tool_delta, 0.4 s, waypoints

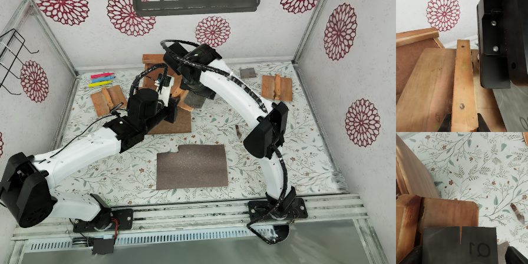R 4 608 561, 14 84 53, 92 8 -38, 75. L -91 611 517, 43 36 83, 89 0 -46, 19. Camera 861, -2 85 53, 100 2 0

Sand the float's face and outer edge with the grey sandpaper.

R499499502500500500483 L478500504500492502481
